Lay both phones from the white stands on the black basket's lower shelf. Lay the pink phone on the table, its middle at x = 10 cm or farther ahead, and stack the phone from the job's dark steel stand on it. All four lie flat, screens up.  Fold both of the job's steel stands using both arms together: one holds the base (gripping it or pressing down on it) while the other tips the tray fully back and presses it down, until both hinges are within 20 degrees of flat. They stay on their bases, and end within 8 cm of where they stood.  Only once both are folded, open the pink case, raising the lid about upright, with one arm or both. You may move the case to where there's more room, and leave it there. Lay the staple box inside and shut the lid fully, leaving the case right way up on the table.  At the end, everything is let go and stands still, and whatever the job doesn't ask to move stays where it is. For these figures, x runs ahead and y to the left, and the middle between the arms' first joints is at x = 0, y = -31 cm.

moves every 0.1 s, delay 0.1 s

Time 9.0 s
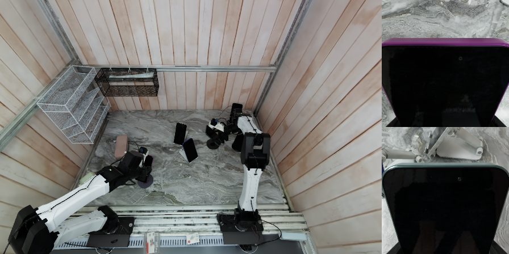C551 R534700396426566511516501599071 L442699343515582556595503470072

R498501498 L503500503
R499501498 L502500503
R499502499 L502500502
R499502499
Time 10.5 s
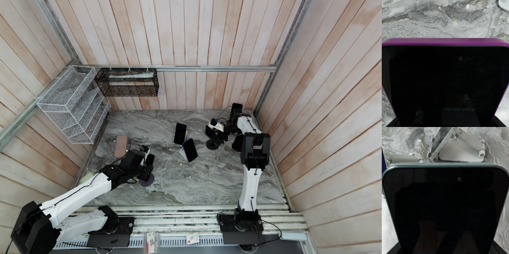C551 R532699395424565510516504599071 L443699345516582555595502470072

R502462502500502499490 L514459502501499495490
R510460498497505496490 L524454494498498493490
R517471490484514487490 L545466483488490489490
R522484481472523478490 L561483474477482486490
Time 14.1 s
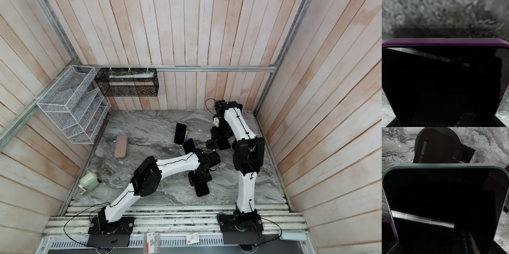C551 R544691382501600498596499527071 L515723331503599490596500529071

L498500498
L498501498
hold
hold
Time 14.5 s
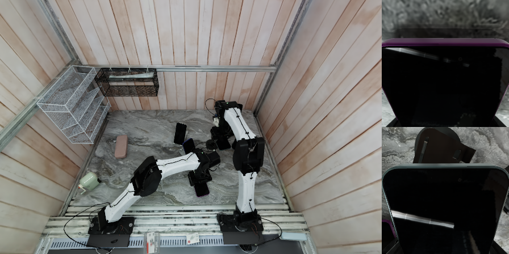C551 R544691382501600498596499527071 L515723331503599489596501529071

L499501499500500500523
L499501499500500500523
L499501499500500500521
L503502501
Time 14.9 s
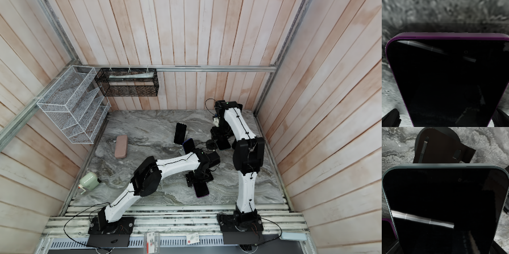C551 R544691382501600498596499527071 L514723330501599489596502528093

L503502502
L503502502
L502497501501500499500
L501492501500501500500
L503480504503504497500
L506469510507507493500
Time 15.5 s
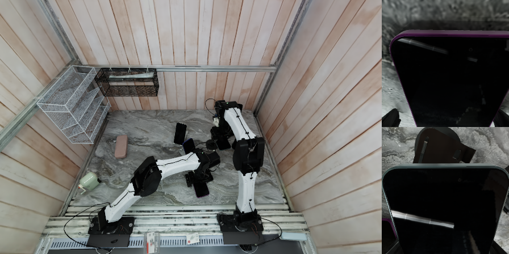C551 R544691382501600498596499527071 L513723329499599487596505528093

L505460519516515486500
L504450528524523479500
L494442534533530475500
L493438541540534472500
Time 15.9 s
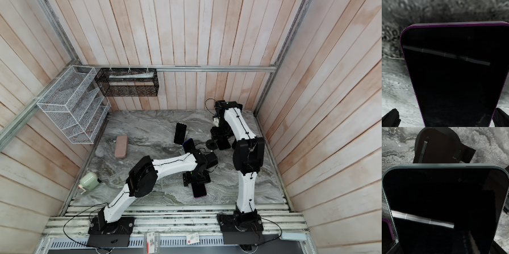C551 R544691382501600498596499527071 L508718329503600495600497510093

R491503491502502501490 L490442544546535474500
R483506483504504501490 L489445548549534477500
R470511462504504502490 L488446550552532481500
R460507450507504502490 L487442551555530484500
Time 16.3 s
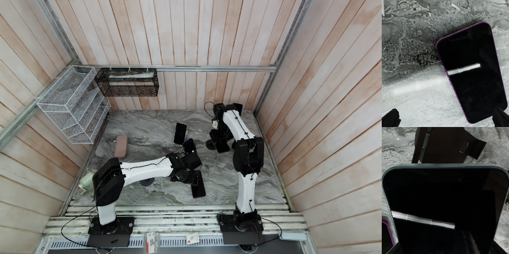C551 R541697376502600495596499527071 L495709333520596521595486471093

R456507444508505503490 L485438550558527487500
R456512446508506504490 L484433550560524490500
R458520447507507504490 L481429549562519494500
R458526448506508504490 L479426549563516496500
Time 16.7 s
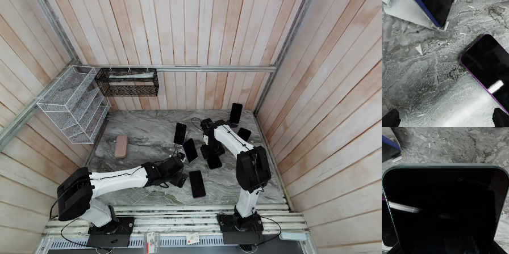C551 R528702353503600496596499529071 L483703339533580550581503442093

R459527449505507504490 L475423547564510499500
R460526452505507505490 L471419545565506501500
R468525464505506505490 L468414542565500503500
R476526473504505505490 L464410540565496504500
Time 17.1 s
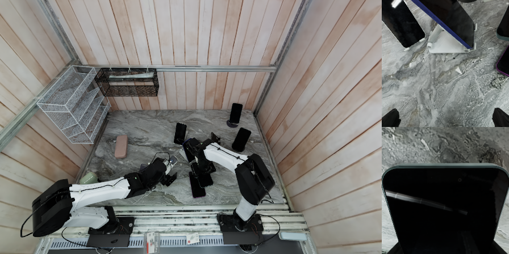C551 R516712334503600496595498531071 L472696347536554576568541439093

R486522488504505504490 L460409536562491506500
R493519496503504503490 L455410532560487507500
R497514501502504503490 L460424526549486504500
R498514500501502502490 L465440521538486502500
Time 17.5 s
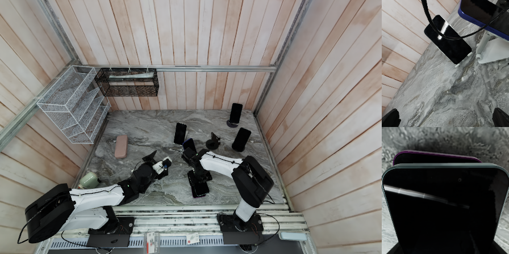C551 R513718331501600498596500529071 L461688355528523593557574465093

R501514497 L475449513528489497500
R502514496499502500490 L483449507522493492500
R502510496 L489449504519495488500
R501507497 L490454503516495488500
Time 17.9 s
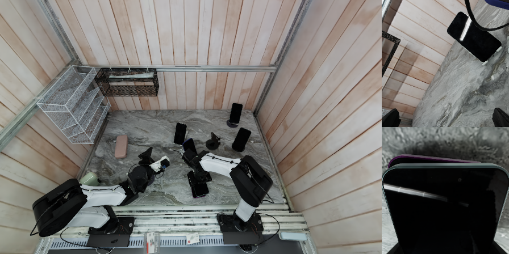C551 R513721331501600498596500529071 L457685358523513596551582476093

R501505497 L490458502515495488500
R502505497 L490460502514495488500
R502505496 L491463501513496488500
R502504497 L493468501511498489500
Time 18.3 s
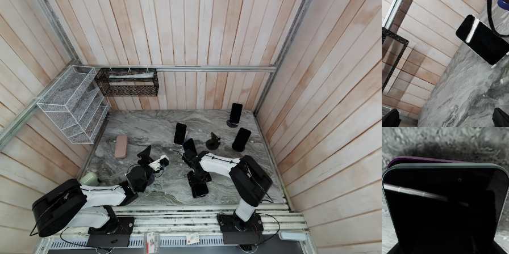C551 R513721331500600499596500528071 L456681359520507598554582483093

R502503497 L496474500508499491500
R502503497 L499482500506500493500
R503503497 L501488500504501495500
R503503497 L502494500502501497500
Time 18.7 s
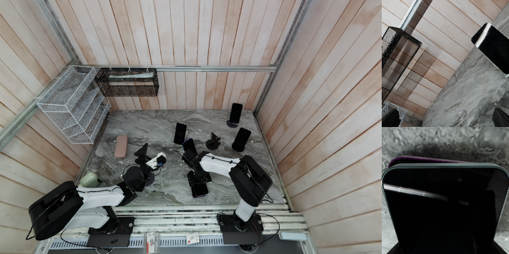C551 R513721331500600499596501527071 L455675359519500598560579489093

R503503497 L502498500
R503503497 L502501500
R503503497 L502502500
R503503497 L502502500
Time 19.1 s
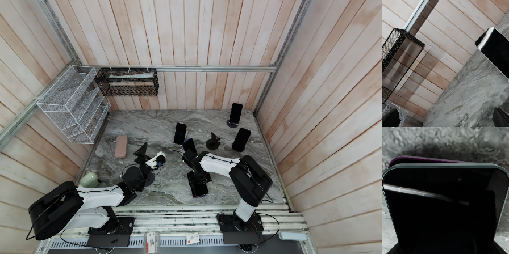C551 R513721331500600499596501527071 L454674359519498598561579490093

R503502497 L501502500
R503503497
R503502497
R503503497
R503503497
R503502497
R503502497
R503502497
R503503497
R503502497
R503500497
R502497498499501498490
R499497499499504498490
R495497501499508499490
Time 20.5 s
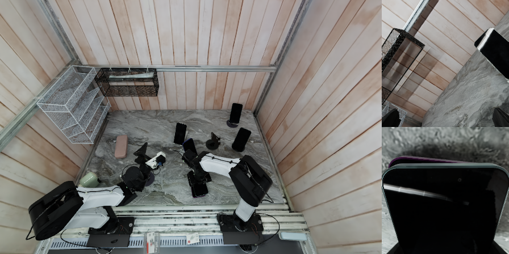C551 R513721331499600499597501526071 L455675359519498598561579489093

R493498501499508499490
R492498501499506499490
R494498500499504499490
R495498500
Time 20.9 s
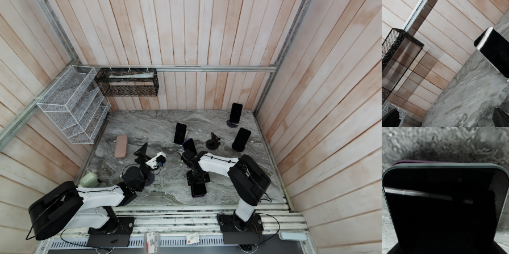C551 R512721332500600499598500519071 L455675359519499598561579489093

R496498500
R497498500
R497498500
R497498500
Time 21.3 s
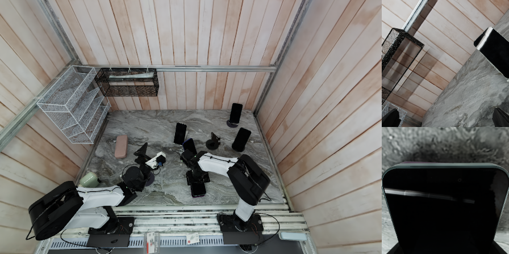C551 R511721332500600499599500517071 L455675359519499598561579489093

R498498500
R498498500
R499498500
hold
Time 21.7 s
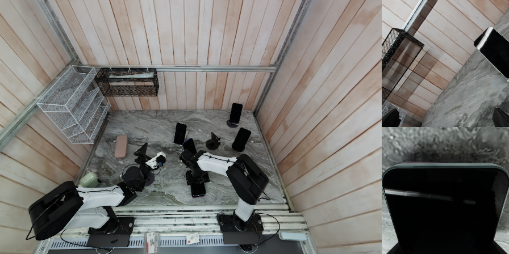C551 R511721331501600498598499518071 L455675359519499598561579489093

hold
hold
R499499501
R499499501
R499499502
R499499502
R499499502
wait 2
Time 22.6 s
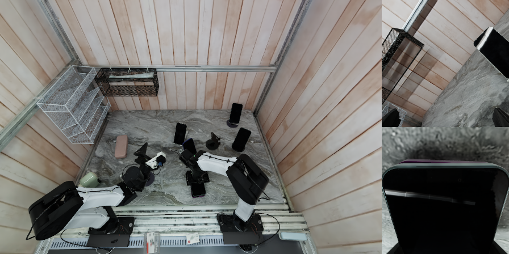C551 R511721331501600497598500518071 L455675359519499598561579489093

hold
R499499501501499501523
R499499501501499501523
R500499501501500500521
hold
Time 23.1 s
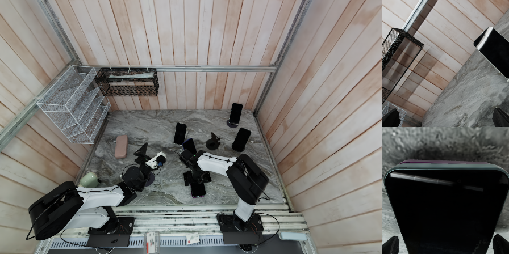C551 R511721331501600497598500518093 L455675359519499598561579489093

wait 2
R502495498
R504491497499499499500
R502480500502498501500
R499469505504496504500
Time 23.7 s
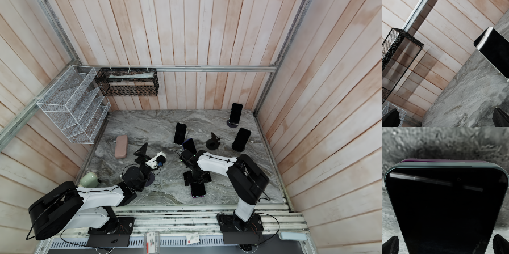C551 R511720331501600497598500518093 L455675359519499598561579489093

R495461515513493511500
R494459523520490516500
R495462529528487519500
R498467534533486521500
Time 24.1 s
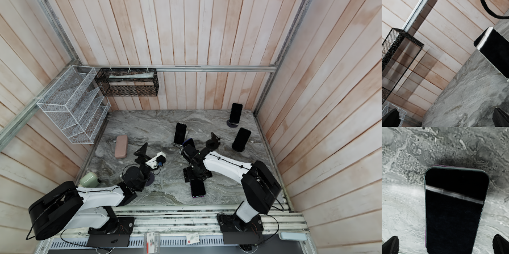C551 R509706335485598513596511527093 L455675359519499598561579489093

R499470536537486519500
R496467540540487519500
R493462542544488518500
R492457543547489518500
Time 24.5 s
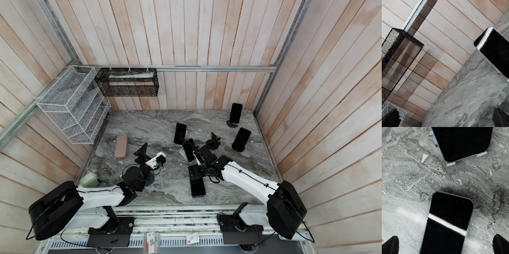C551 R511699342465585540589516544093 L455675359519499598561579489093

R494455542548491516500
R495452540549493515500
R497462533540496511500
R499472525532498508500
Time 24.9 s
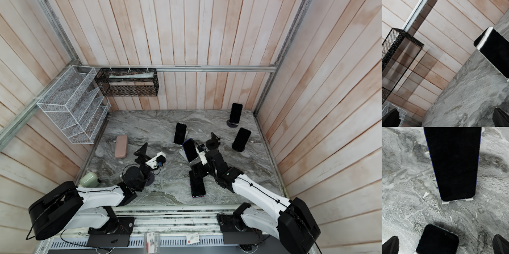C551 R512693350453560564583507555093 L455675359519499598561579489093

R498476518522499507500
R498478514516500506500
R497478512513501506500
R497481509510501505500
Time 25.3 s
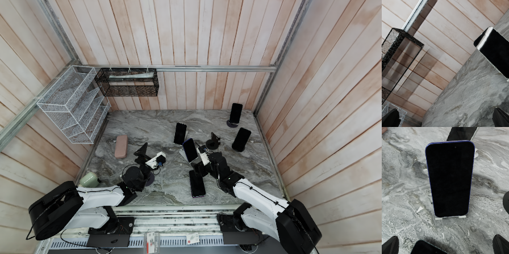C551 R512691353450551570582501557093 L455675359519499598561579489093

R499485508508501505500
R500487507507501504500
R499488506506501504500
R499489505505501504500
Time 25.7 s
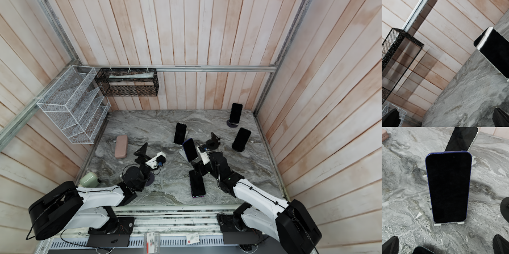C551 R512689354450548572582500557093 L455675359519499598561579489093

R499492504504500503500
R500495502
R500498501
hold
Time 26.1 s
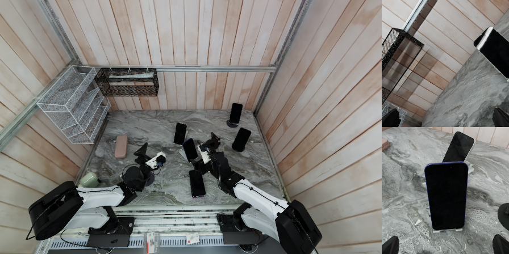C551 R512687355449543574583500557093 L455675359519499598561579489093

hold
R499502499
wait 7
R493499508502498501500
R486497517505496503500
R479504529506494504500
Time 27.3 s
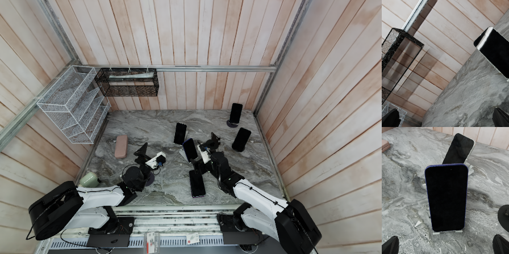C551 R511689356448544574582500558093 L455675359519499598561579489093

R475505539507493505500
R474503542507494505500
R473497542508494505500
R474490537509496506500
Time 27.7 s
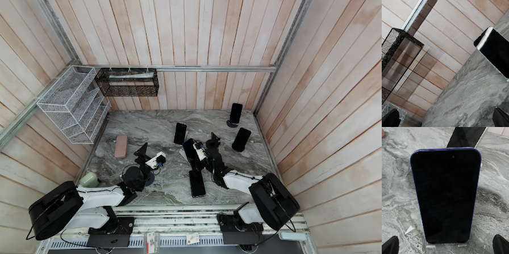C551 R505699366445546570579501561093 L455675359519499598561579489093

R477491532507498504500
R482493524505499503500
R485494519504499502500
R490493513503499502500
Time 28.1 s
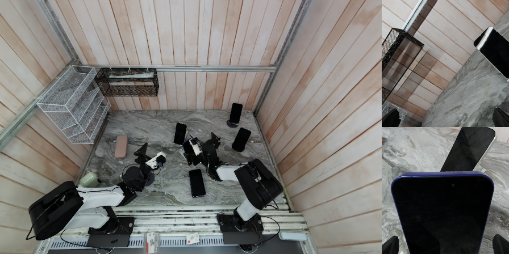C551 R501701374444543571578500562093 L455675359519499598561579489093

R493493509503499502500
R494492506502499502500
R494492506502499502500
R495493506
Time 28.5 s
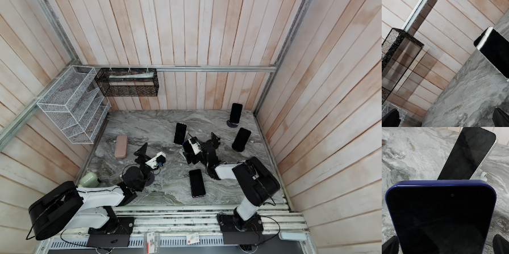C551 R500701374444542571578500562093 L455675359519499598561579489093

R495493506
R496494505
R497497502
hold
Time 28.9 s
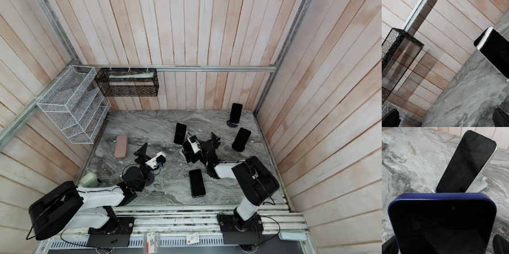C551 R499699376443541571578500563093 L455675359519499598561579489093

hold
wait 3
R500500500500500500460
R500500500500500500460
R500500500500500500460
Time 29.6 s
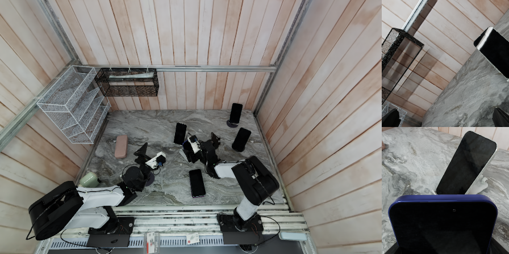C551 R498699376442540571577501563071 L455675359519499598561579489093

R501500501500501500460
R501500501500501500460
R501500501500501500460
R499488504504501502490
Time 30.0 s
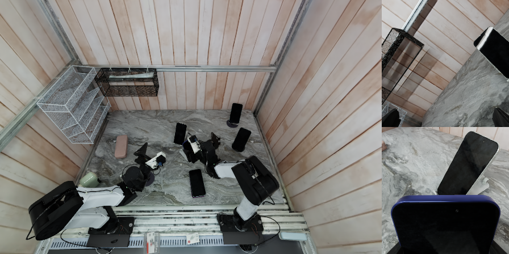C551 R498699376442540571577501563071 L455675359519499598561579489093

R496476507507501504490
R494467510508501504490
R492459512509500505490
R495457507508500505490
R500459500506500504490
R503456490500500506490
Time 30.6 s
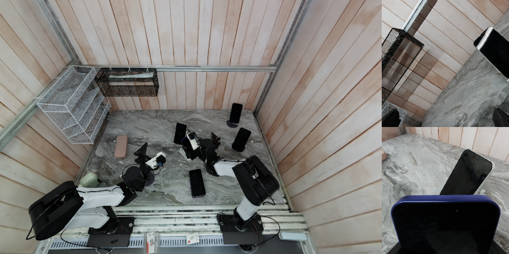C551 R497692378441536572578500563071 L455675359519499598561579489093

R504452486496500508490
R495458485478503516490
R486469486460505522490
R474477495451507526490
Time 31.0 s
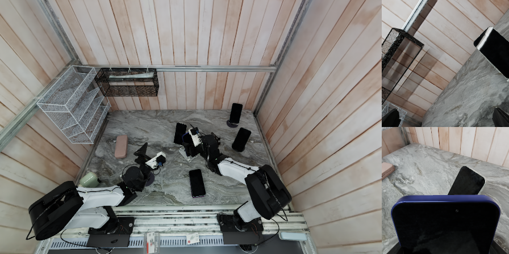C551 R496679377440538570579516559071 L455675359519499598561579489093

R467484500447507527490
R459496508445509525490
R454505512443510522490
R448507512444512520490
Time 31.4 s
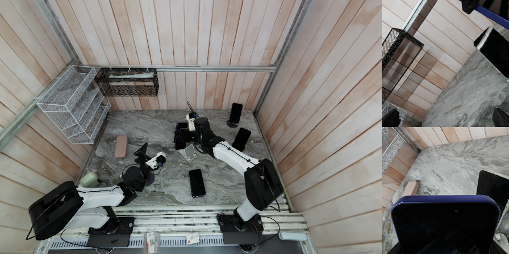C551 R484672385434551555573559534071 L455675359519499598561579489093

R444504511447513518490
R449500507458510515490
R455497504469507511490
R476499496479504507490
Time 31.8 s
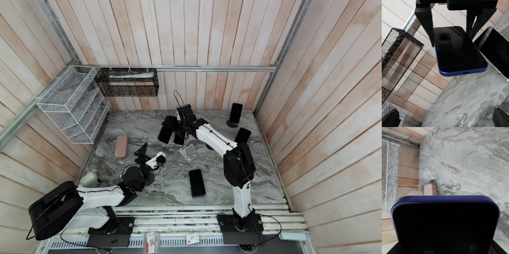C551 R466672393430559541564577499071 L455675359519499598561579489093

R490499492487502504490
R499499489492501502490
R500496492495500501490
R499494493497499502490
